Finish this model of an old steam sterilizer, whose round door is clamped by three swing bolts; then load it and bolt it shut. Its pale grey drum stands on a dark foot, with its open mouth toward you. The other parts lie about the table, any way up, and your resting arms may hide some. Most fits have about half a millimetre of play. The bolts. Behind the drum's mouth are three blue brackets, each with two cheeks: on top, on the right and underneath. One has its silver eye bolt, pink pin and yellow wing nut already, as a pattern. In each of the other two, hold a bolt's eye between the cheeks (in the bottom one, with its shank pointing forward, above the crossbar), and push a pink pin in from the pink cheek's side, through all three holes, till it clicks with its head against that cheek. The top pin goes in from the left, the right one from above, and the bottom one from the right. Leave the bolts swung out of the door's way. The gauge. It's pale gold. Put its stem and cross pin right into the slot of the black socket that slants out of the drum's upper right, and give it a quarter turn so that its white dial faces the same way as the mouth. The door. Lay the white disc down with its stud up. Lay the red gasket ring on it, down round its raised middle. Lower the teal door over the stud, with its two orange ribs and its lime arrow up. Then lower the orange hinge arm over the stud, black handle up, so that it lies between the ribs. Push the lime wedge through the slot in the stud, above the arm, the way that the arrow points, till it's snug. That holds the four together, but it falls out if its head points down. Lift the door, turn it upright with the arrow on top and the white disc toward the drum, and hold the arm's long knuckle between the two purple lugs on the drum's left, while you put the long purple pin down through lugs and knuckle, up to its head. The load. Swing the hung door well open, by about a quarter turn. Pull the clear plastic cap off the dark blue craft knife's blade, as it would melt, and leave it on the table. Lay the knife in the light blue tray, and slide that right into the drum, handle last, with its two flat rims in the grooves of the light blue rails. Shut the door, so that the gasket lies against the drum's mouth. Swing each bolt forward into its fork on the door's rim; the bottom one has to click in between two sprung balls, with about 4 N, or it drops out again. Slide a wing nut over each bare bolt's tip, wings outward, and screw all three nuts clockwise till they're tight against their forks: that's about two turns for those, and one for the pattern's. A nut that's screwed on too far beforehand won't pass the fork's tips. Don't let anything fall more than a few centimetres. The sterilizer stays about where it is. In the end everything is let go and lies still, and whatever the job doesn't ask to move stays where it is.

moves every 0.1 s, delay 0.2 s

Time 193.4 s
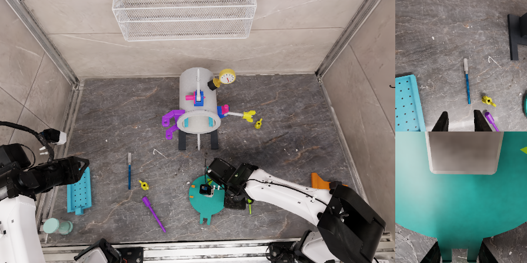C563 R531708288506600500514500599045 L413661306524580556595470503024

R495496504
R495496504
R497491502500500501500
R500486500499500500500
R498477503500501502500
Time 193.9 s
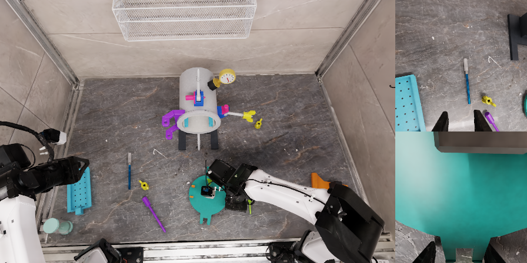C563 R532708287507600498514501599050 L413661306524580556595470503024

R496471506502502504500
R501470514503506507500
R507472519503509509500
R518479522502513509500
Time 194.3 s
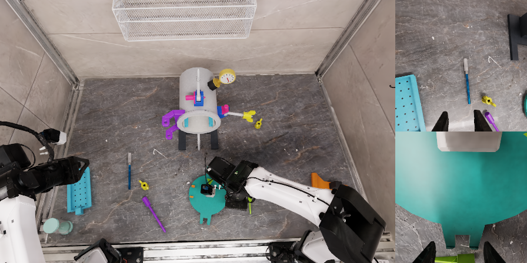C563 R532704288508600498515501599050 L413661306524580556595470503024

R522484522501514509500
R526487521501515510500
R529489520501516510500
R532490517502516510500
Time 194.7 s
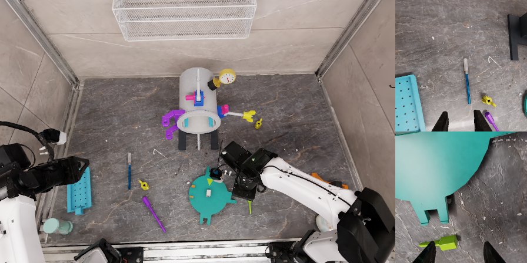C563 R538699296500600499531501595050 L413661306524580556595470503024

R533491516503516510500
R524493511503511508500
R524493510504512508500
R527493510505513509500
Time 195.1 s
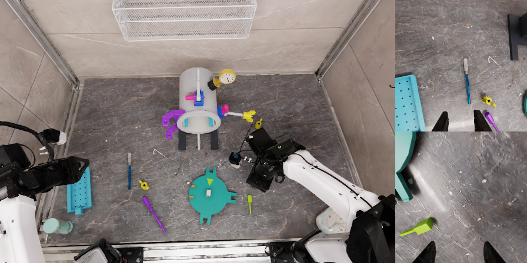C563 R550696302493600499551504586050 L413661306524580556595470503024

R524493509505511508500
R529491510507513508500
R529491510508513508500
R525493507507511508500
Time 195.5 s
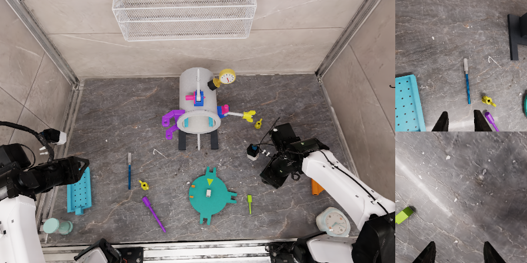C563 R561695305488599502565506576050 L413661306524580556595470503024

R529492507508513507500
R530492506509514507500
R525493505509511506500
R528492504510513505500
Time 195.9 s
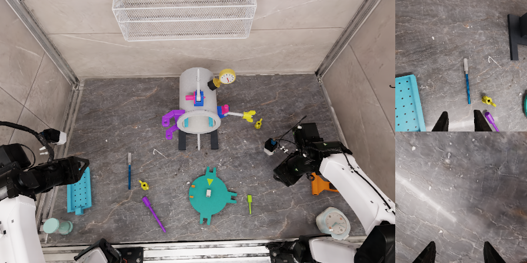C563 R572693307484598508577507563050 L413661306524580556595470503024

R530492503510513505500
R525493502509511505500
R529492500510513504500
R531492499511513504500
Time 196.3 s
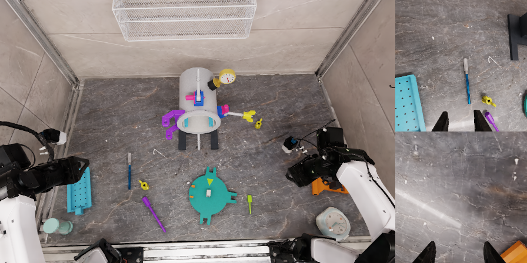C563 R583692306482597516587508548050 L413661306524580556595470503024

R525492499511511503500
R528491497512512502500
R529492495512513501500
R524493496511511501500
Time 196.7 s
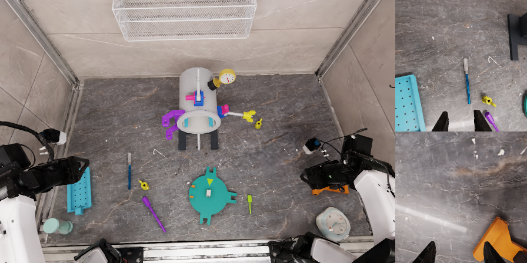C563 R594691304483595525594508532050 L413661306524580556595470503024

R526492494511512500500
R526492493511512499500
R529491489512513499500
R529491489512513498500
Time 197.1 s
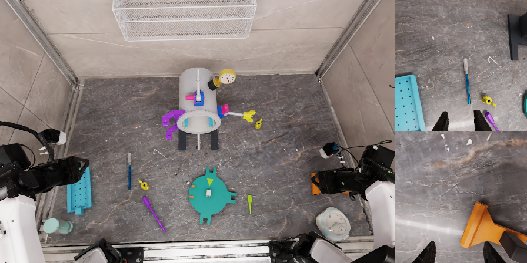C563 R603690301487594533598508516050 L413661306524580556595470503024

R530491488513514496500
R532491488513514494500
R523492494511509494500
R522494498510507494500
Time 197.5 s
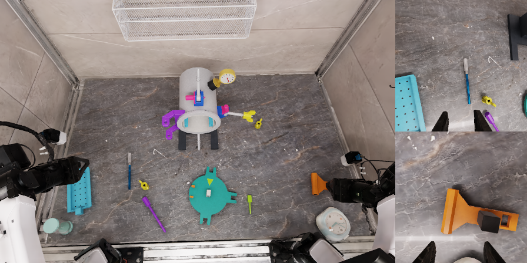C563 R613688294495591541600507496050 L413661306524580556595470503024

R521497500510507493500
R518498500509506494500
R514503506507503494500
R509505512506500495500
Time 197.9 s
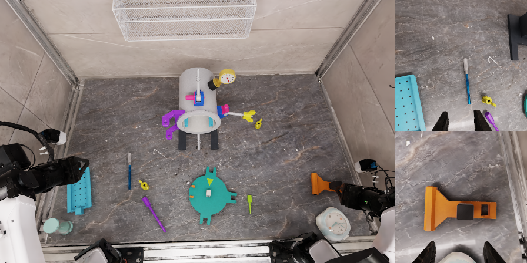C563 R620689290503589546599505484050 L413661306524580556595470503024

R507506513506500496500
R504507512505500498500
R503505512504500498500
R502505512504499498500
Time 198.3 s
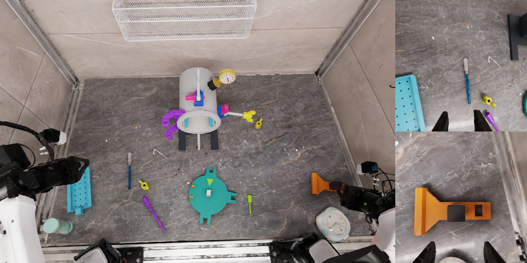C563 R622691291506588547598503482050 L413661306524580556595470503024

R502505511504499499500
R503504508504500498500
R501504508503500499500
R500504508503500499500
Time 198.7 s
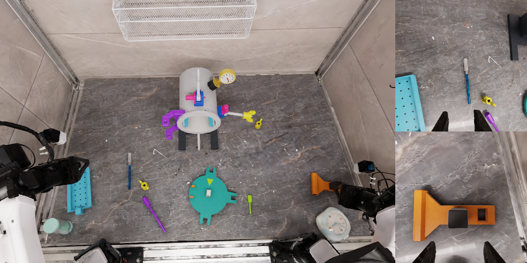C563 R622694292505588547598504482050 L413661306524580556595470503024

R500502508503500499500
R502501506503500498500
R503499506503500498500
R503499506503500498500
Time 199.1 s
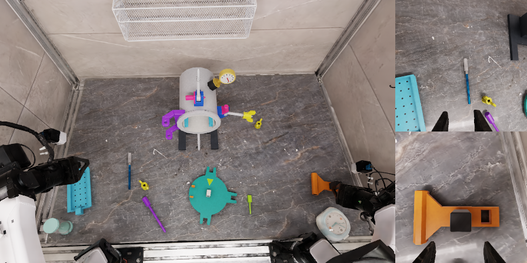C563 R621695293504588547598506482050 L413661306524580556595470503024

R503499505503500498500
R503499506503500497500
R502499505503500498500
R501498504503500498500
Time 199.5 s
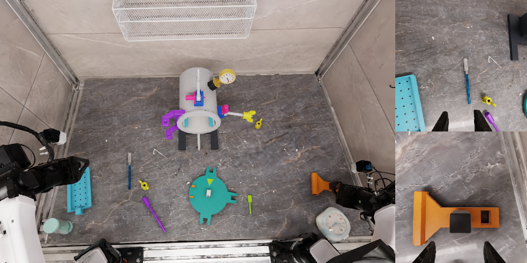C563 R621695293504588548598505482050 L413661306524580556595470503024

R502497502
R501497502
R500498501
hold
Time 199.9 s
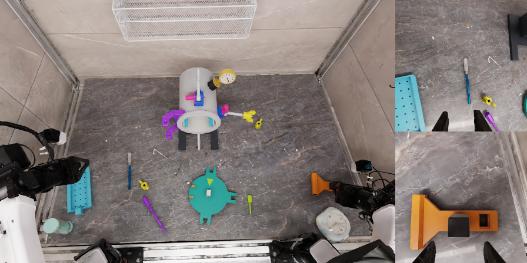C563 R622695294506587549598504482050 L413661306524580555595470503024

hold
hold
hold
hold
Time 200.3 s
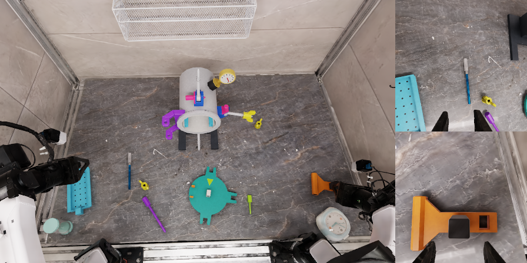C563 R621695294506586550598504482050 L413661306524580555595470503024

R505505507501500499492
R509509513502500497492
R511511515503500496495
R506514513501500498500
R504513510
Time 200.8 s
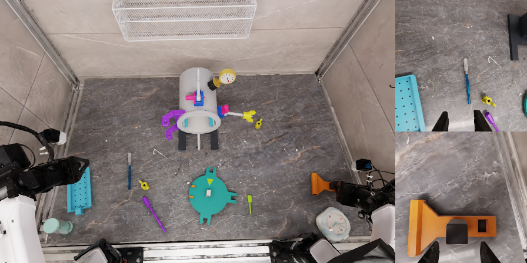C563 R622696296506586551598503483043 L413661306524580555595470503024

R503512508499501500500
R502512505
R503511504498501500500
R502510502
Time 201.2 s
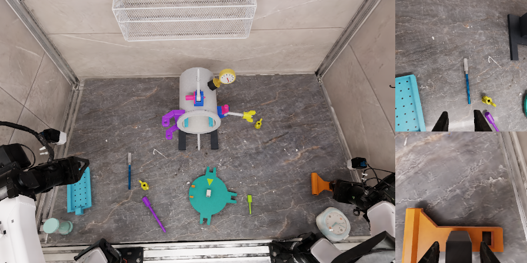C563 R622700299506585553599504483043 L413661306524580555595470503024

R502510501497500500500
R501511500497500501500
R500511500497500501500
R500508500
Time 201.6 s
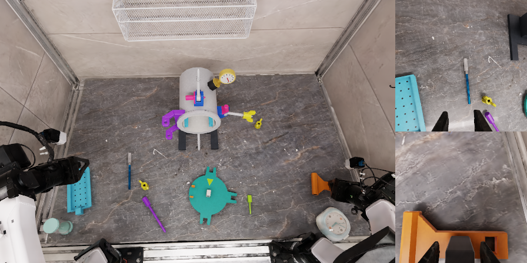C563 R622702300505585553599505484043 L413661306524580555595470503024

R500506500
R501504500
R501504500
R501505499
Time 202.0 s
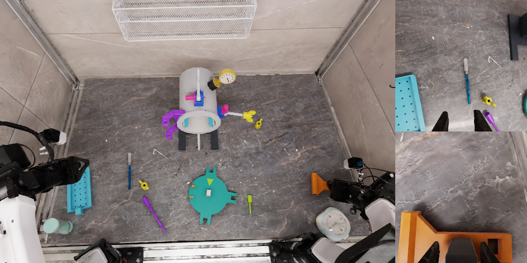C563 R622704300504585552599505484043 L413661306524580555595470503024

R501505499
R502504499
R501503499
R501501499
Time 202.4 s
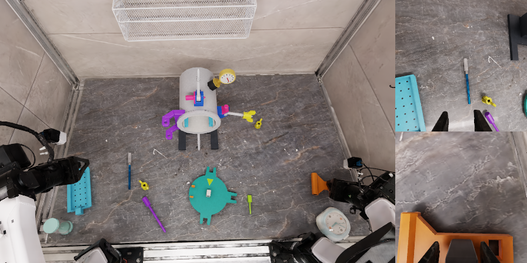C563 R621704300504586552599506484043 L413661306524580555595470503024

hold
hold
hold
hold
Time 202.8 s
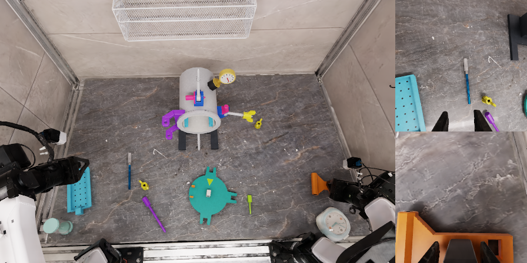C563 R622705300504586550599505483043 L413661306524580555595470503024

R500500500500500500470
R500500500500500500471
R500500500500500500485
R500500500500500500490
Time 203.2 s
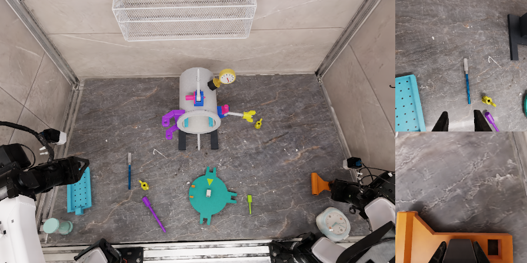C563 R622705300504586550598505483026 L413661306524580555595470503024

R500500500500500500490
R500500500500500500490
R494497496498500503490 L501500500
R489495491496501506490 L502500501
R486484491494502506490
R485475491493503506490
R476470493492503506490
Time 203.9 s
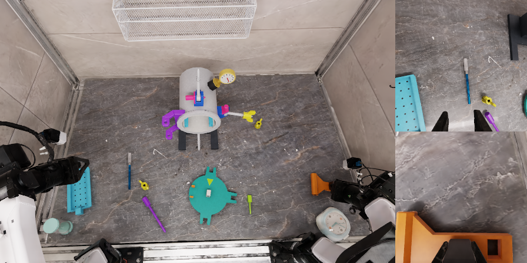C563 R621704299503587549598506483024 L413661306524580555595470503024

R469470493491504506490
R471479493491504506490
R469482489491504505490
R468482488491504504490
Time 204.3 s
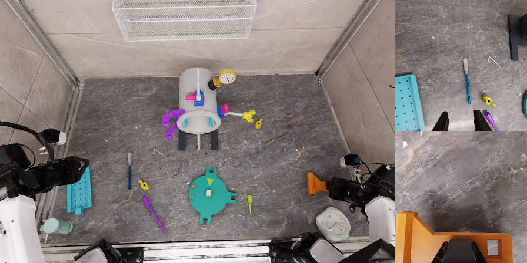C563 R613697298500590543598509482024 L413661306523580555595469504024

R465478489492503503490
R465474488493503501490
R466473485494504500490
R474478485495504500490
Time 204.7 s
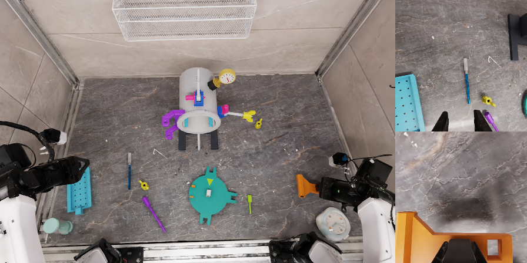C563 R602693295496594535598511483024 L413661306523580555595470504024

R480479486496506499490
R484480488496507498490
R483478500496507496490
R483476510497508495490
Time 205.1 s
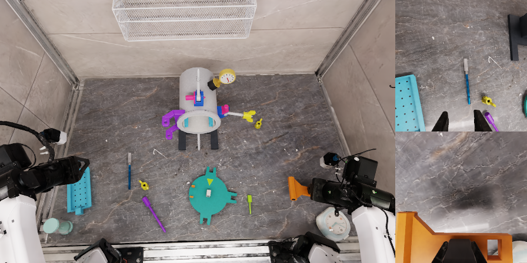C563 R592688292496595531598510482024 L413661306523580555595470504024

R481478521497508494490
R480481526497509494490
R480484527498509494490
R478485525500509494490
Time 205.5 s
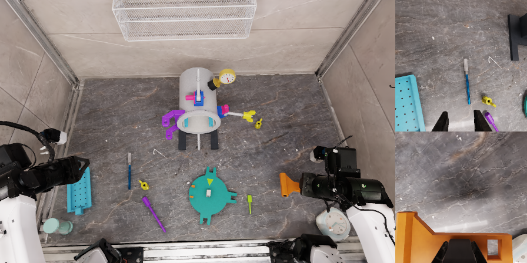C563 R583683295500596528598505483024 L413661306523580555595470504024

R475483524503508494490
R471484525504507495490
R480487520504507495490
R481488516504507496490
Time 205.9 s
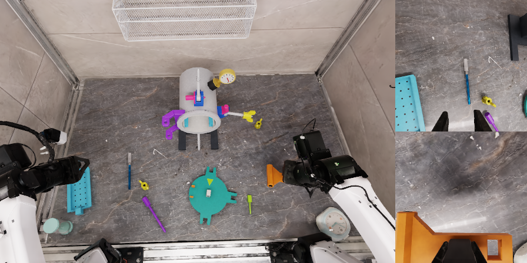C563 R572681303504597524598500482024 L413661306523580555595470504024

R480488515505506495490
R473488517506504496490
R471488517506504495490
R469489515507504496490
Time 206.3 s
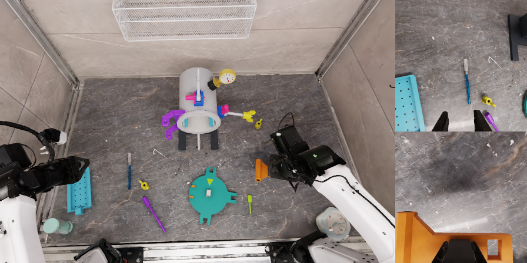C563 R563680307508597525598497480024 L413661306523580556595470504024

R465489514508504496490
R463490512508504496490
R472490512508504497490
R473491510508505497490
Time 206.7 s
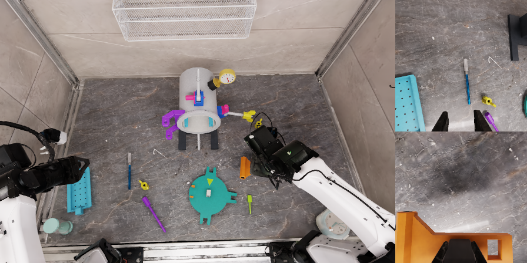C563 R550680309510596527598495482024 L413661306523580556595470503024

R471491507509504497490
R462491506510503497490
R470491505509503498490
R472491504509504499490
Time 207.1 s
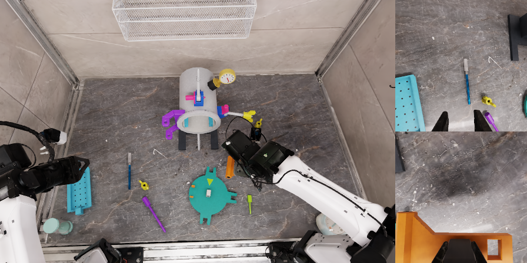C563 R538680309512594531598494482024 L413661306523580556595470503024

R471491502510504499490
R464492501511503499490
R470493500509502499490
R474493500509503499490
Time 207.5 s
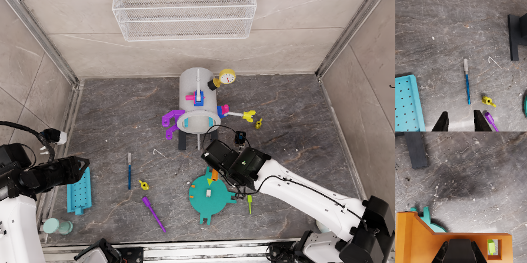C563 R527681307512592536598494482024 L413661306523580556595470503024

R476493499509503500490
R472493498510502500490
R468494494510501500490
R466495493510501502490
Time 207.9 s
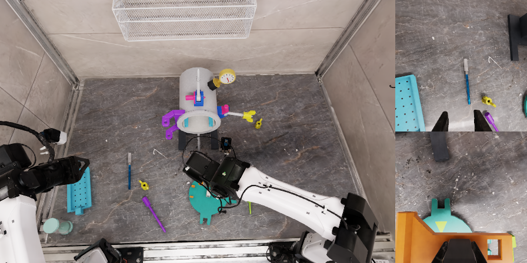C563 R516682303511591540598496483024 L413661306523580556595470503024

R466496492510501503490
R469496492510501503490
R475495496509501502490
R480497500508501502490
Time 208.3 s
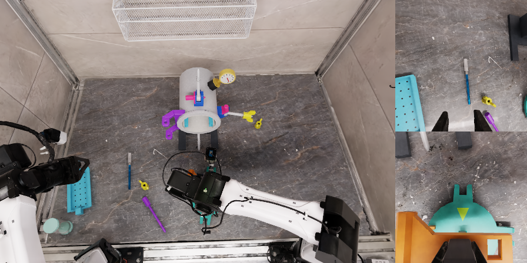C563 R505684297508589545599498486024 L413661306523580556595470503024

R485499503507502502490
R488501503507501501490
R492502504506501500490
R497502505506501499490
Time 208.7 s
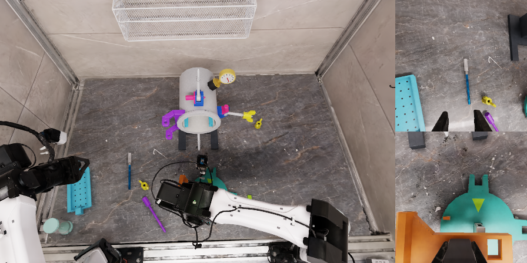C563 R499686293505588547599501487024 L413661306523580556595470503024

R501503507505502498490
R504505507505501497490
R506506506504501496490
R508507506504501495490
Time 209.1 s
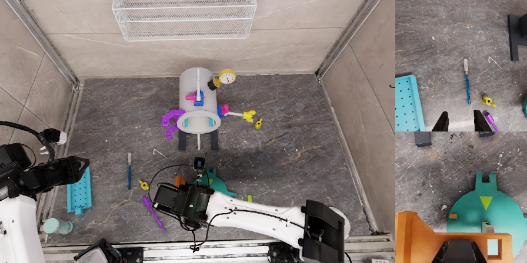C563 R497688293503588548599504487024 L413661306523580556595470503024

R507506506504501495490
R507504506504501496490
R506502506504501496490
R506500506504501496490
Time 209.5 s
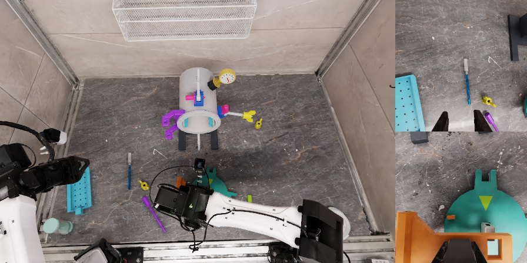C563 R497690293504588548599503487024 L413661306523580556595470503024

R505499506504501497490
R505499506504501497490
R505499506504501496490
R505499506504501497490
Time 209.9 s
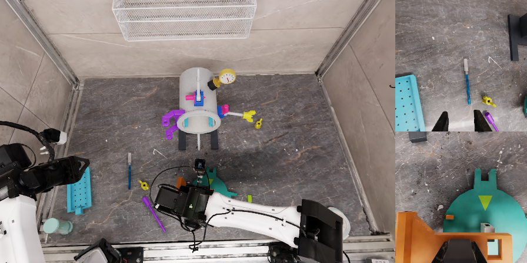C563 R497690293504588548599502487024 L413661306523580556595470503024

R504499504503501497490
R503498502
R503499501
hold
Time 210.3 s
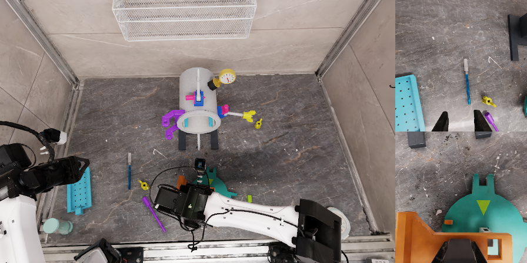C563 R498690294506586551599501486024 L413661306523580556595470503024

hold
hold
hold
hold
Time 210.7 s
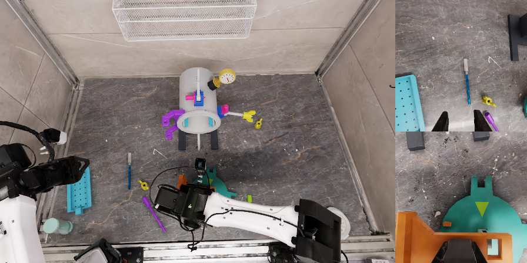C563 R499690294507585552599500486024 L413661306523580556595470503024

hold
R498502500499500501490
R497505501
R497507501498500501490
R498509501
R498509500
R497508499497500501490
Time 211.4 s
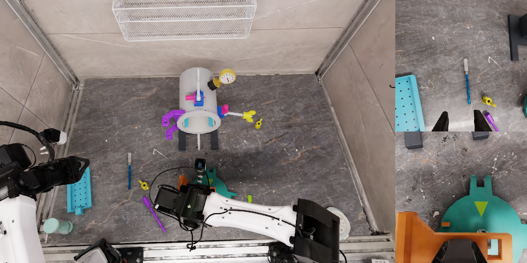C563 R499691294508585551599499486024 L413661306523580556595470503024

R499508499
R499507499
R499505499
R498504498
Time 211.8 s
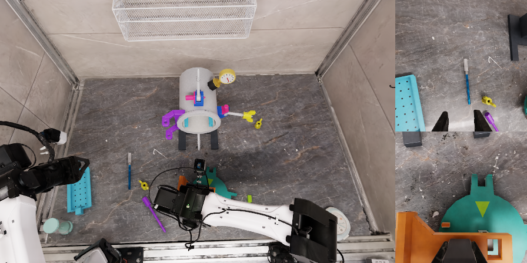C563 R499693295509585551599499486024 L413661306523580556595470503024

R498504498
R498504498
R499503499
R500502499
R500502499
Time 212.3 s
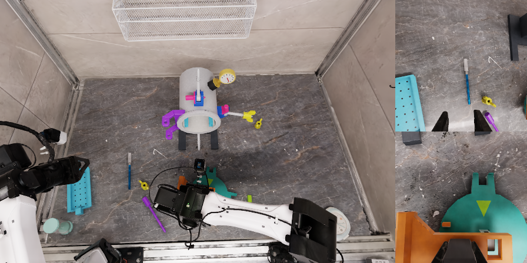C563 R498693294508586550599499485024 L413661306523580556595470503024

hold
hold
hold
R501501500
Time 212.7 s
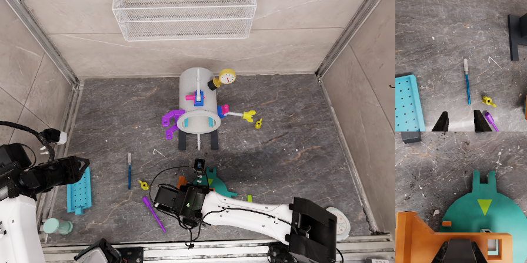C563 R498694294507587549599500485024 L413661306523580556595470503024

R501501501
hold
R500500502
R500501502
R500502502
R500502501
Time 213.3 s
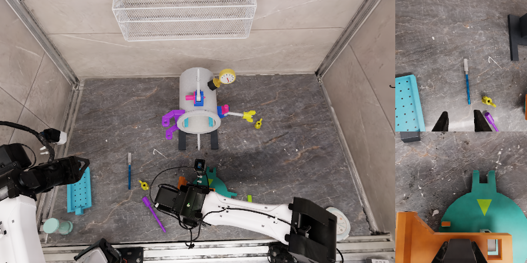C563 R498694294508587549599500485024 L413661306523580556595470503024

R500502501
hold
R500501501
R500502501
